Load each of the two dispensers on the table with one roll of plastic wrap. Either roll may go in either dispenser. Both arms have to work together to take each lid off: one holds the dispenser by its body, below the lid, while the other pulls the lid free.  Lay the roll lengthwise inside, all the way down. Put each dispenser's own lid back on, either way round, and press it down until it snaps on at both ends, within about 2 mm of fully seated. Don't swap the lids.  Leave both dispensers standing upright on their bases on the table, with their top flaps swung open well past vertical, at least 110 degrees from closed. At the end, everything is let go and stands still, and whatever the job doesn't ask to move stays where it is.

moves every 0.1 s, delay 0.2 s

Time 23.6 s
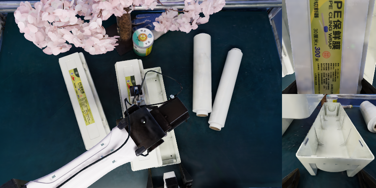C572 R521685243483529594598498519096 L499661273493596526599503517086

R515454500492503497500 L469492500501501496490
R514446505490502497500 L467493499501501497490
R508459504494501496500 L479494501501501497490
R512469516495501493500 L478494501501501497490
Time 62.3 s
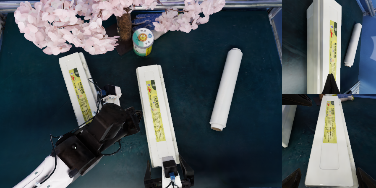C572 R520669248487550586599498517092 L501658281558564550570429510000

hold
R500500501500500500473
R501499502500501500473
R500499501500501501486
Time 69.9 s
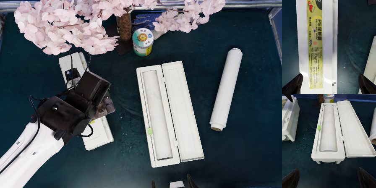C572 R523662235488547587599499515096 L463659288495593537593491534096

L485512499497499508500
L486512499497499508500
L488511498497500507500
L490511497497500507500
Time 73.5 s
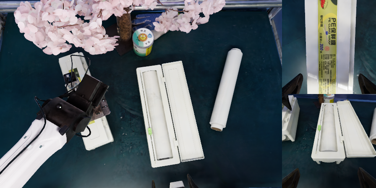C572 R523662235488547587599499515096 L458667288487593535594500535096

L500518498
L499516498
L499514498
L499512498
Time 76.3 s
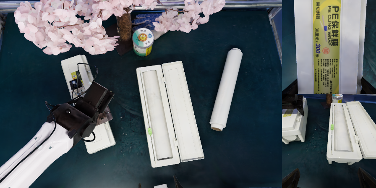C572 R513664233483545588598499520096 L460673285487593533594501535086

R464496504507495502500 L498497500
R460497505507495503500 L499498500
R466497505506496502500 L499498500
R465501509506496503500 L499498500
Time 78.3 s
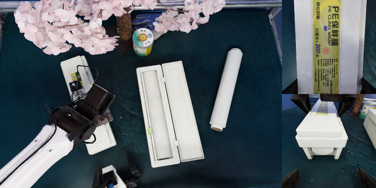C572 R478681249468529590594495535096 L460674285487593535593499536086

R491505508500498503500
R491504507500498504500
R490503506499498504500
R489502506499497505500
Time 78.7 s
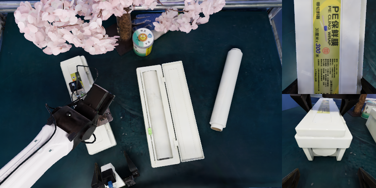C572 R477683250467529590593494536096 L460674285487593535593499536086

R490499505499498505500
R491498504500498505500
R493497503500498504500
R493497503499498504500
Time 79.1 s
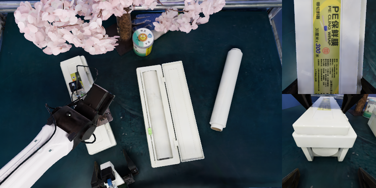C572 R476685251467529590593495536096 L460674285487593535593499536086

R494497503499498504500
R494498503499499504500
R495498502499499503500
R496499500
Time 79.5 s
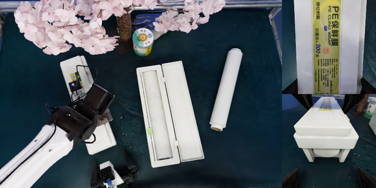C572 R475685252466528590593496537096 L460674285487593535593499536086

R498499500
hold
hold
hold
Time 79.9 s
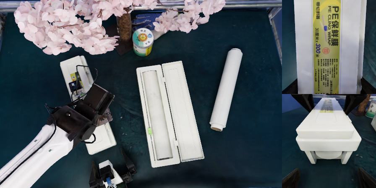C572 R474684252464528589593498538096 L460674285487593535593499536086

hold
R497499504502500501500
R494499508503500501500
R492499513503500501500
R492498515503500501500
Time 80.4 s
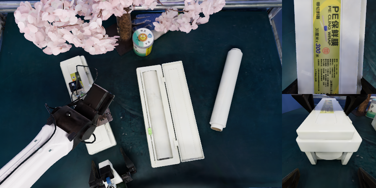C572 R473684253464528589593498538096 L460674285487593535593499536086

R492497514503499502500
R493497511
R495498506
R495498505
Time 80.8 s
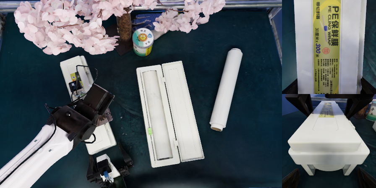C572 R472684258465525590593498537096 L460674285487593535593499536086

R495498505
R495500507
R497501506
R498501505501500500500
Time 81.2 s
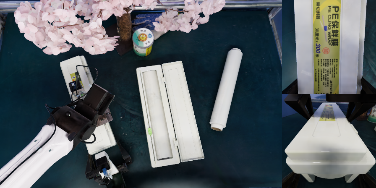C572 R470683260464524590593498538096 L460674285487593535593499536086

R498501504
R498501502
R498500501
hold
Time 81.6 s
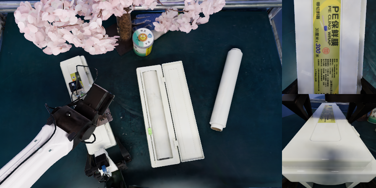C572 R470684261464523590593498537096 L460674285487593535593499536086

hold
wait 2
R500501500500499500460
R500501500500499500460
R500500500500499500460 L501496501499500499490
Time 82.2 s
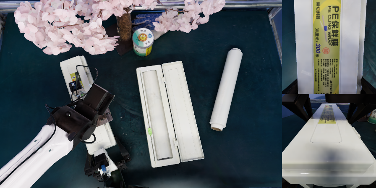C572 R470684262464523591593498537090 L460674285487593534593500536086

R499501500500499500460 L501493501497500498490
R500501500500499500460 L501490501496500498490
R501502499 L502489501495500497490
R502505499 L504489502494500496490
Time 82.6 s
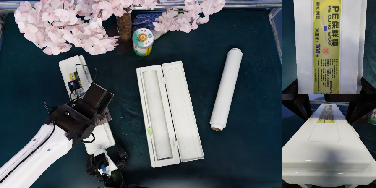C572 R469683262463522590593498538083 L459672285486593533593500537086

R503507499498500497490 L504489502493501496490
R504509499498501497490 L505489503494501496490
R504508499498501497490 L504491502494501497490
R503507499 L503492503496501499490
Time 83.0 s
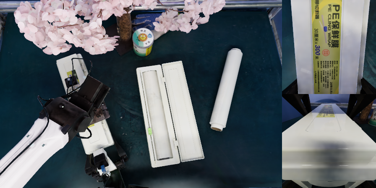C572 R469682262463521590592500538084 L458668285489596527593500537086

R502504499 L501493503497501500490
L498499501496501501490
L496502500496500502490
L497502501498500503490
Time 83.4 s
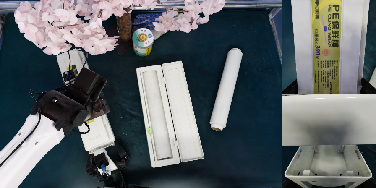C572 R469684262463523590592498538084 L460662287493596528593496537086

R502500501 L498501502499501503490
L498500503500501503490
L498501504500501503490
L498502504500500503490
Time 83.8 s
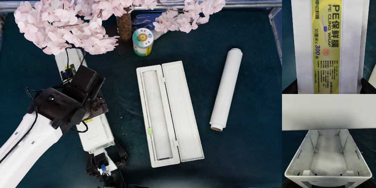C572 R469684262463523590592498538084 L459661287493596527593497537086

L498503503500500503490
L497505503500500503490
L497505503500500503490
L497505503500500503490
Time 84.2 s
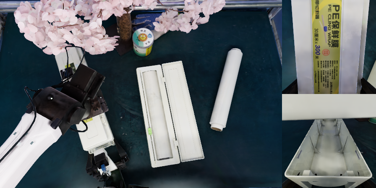C572 R469684262463523590592498538084 L459660287493596527593497537086

L498505503500500503490
L498505502
L499504502
hold
hold
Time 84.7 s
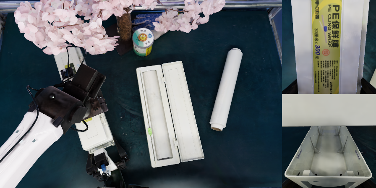C572 R469684262463523590593499538084 L459661287490596527593499537086

hold
hold
hold
R500500500500500499514 L491500496
R500500500500500500514 L482499492
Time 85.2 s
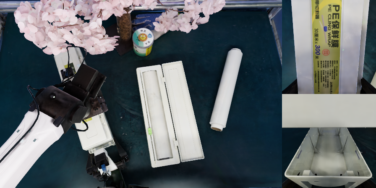C572 R469684262464523590593499538084 L458661288490596527593500537086

R502499494500500499513 L469497486
R500493489499499502500 L461491482502500500490
R499489487499499503500 L463487483503501499490
R501480481496499501500 L464488483503502498490
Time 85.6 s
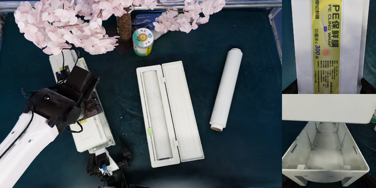C572 R471686262466525590593495537096 L452662286488596525593502538086

R501472476493499500500 L464491482502503498490
R501466476492499501500 L466495481501503498490
R501456485490500501500 L469494482501504498490
R500452494488500500500 L472494483501504497490
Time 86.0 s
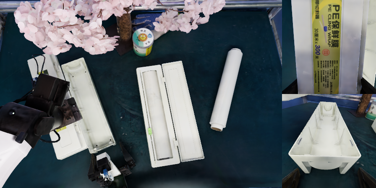C572 R473684257466530589593494537096 L438659280486595527592502540086

R497447499486500499500 L472494483501504497490
R495457499488499500500 L481496486501504497490
R509468505489501500500 L487497488501505497490
R523479510490503499500 L491498489500505497490
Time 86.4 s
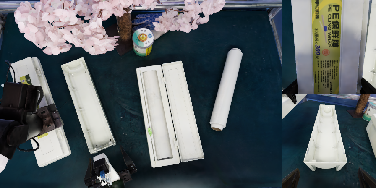C572 R474670254468540586593496536096 L426657276485595529592502540086

R530478515490504500500 L489498489500504497490
R521478511493503503500 L494498491501503497490
R522480510494503504500 L498499492501503497490
R525483511494503504500 L501499493501503496490
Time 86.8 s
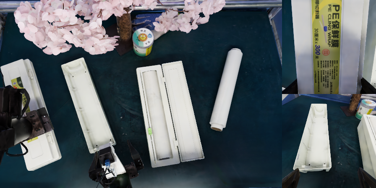C572 R482664259475548584595495531096 L421657274485595529592502539086

R531483515494504504500 L500499494501502496490
R522481513496504505500 L501499494501501496490
R521480513496504506500 L503499495501502496490
R523482513496503505500 L505499496501502496490
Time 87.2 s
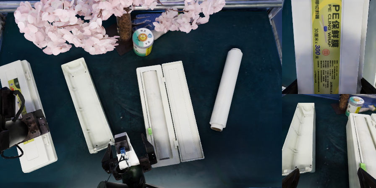C572 R493661263481552583597495525096 L419657273486595529593502538086

R530482515495504505500 L505499496501501496490
R523482514496503505500 L505499496501501496490
R522483513496503505500 L505499496501501496490
R523486513496503505500 L504499497501500497490
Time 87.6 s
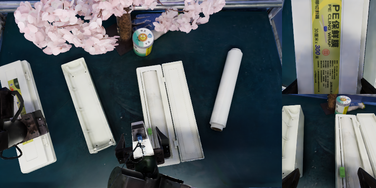C572 R503658269487556582598497517096 L419656272486595529593502537086

R529486516496503504500 L503500498
R522485513497502504500 L502501499
R521487514497502504500
R523489514497502504500
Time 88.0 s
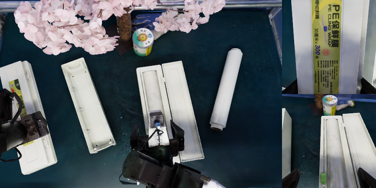C572 R514656274494559581600498509096 L420656271489595530593499536086

R528491517496502504500
R522490514498501504500
R519489514498500504500
R521491515498500504500
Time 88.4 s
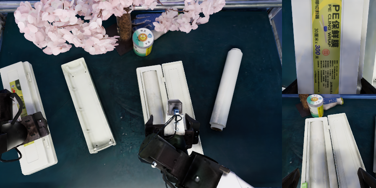C572 R525655280501562578600499500096 L420656271489595530593499536086

R526491519497502504500
R520490515499501504500
R517491515499500504500
R519493516499499504500
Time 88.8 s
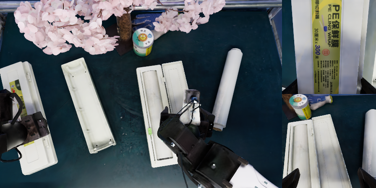C572 R536656285507566575600499492096 L420656271489595530593499537086

R526494520499501504500
R519493517500500504500
R515495518501499505500
R516497520501499505500
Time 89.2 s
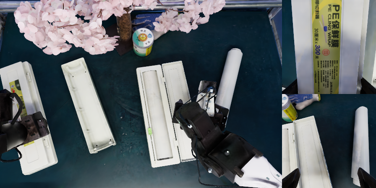C572 R547657290513570571599498485096 L420656271489595530593499537086

R522501523501500505500
R515498522502499504500
R513501523502498504473
R514503525502499504473
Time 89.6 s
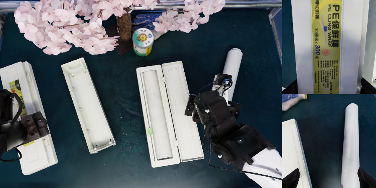C572 R558660293517573566597498478096 L420656271489595530593499537086

R520505528502500504486
R515502525503499504500
R514502526504499503500
R515501527504499503500
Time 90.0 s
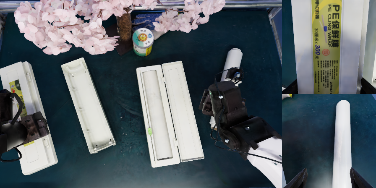C572 R568665298521576562596497472070 L420656271489595530593499537086

R517502528504499503500
R517499528504499503500
R506492526506497503500
R501488526507496503500
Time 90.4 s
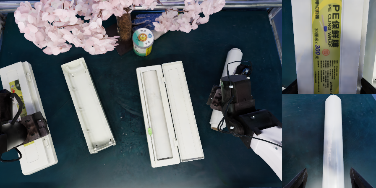C572 R576670301524579557594495467070 L420656271489595530593499537086

R501485527509497503500
R502484528509497503500
R503484528509498502500
R501483527509497502500
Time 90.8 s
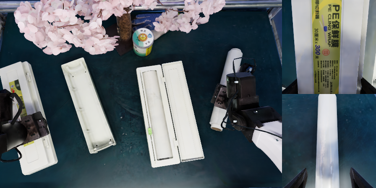C572 R580674302525581554593495465070 L420656271489595530593499537086

R499482526509497502500
R499483526509497502500
R500483526509497502500
R500484526509497502500
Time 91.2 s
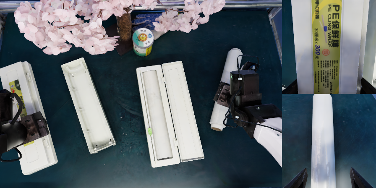C572 R583675304526581553593495463070 L420656271489595530593499537086

R498482524509496502500
R495481523509496502500
R494480523509495502500
R494480523509496502500
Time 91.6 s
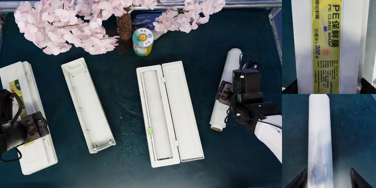C572 R584676305526581552592495462070 L420656271489595530593499537086

R494481522509496502500
R494482521509496502500
R495484518508497502500
R497489512505497501500
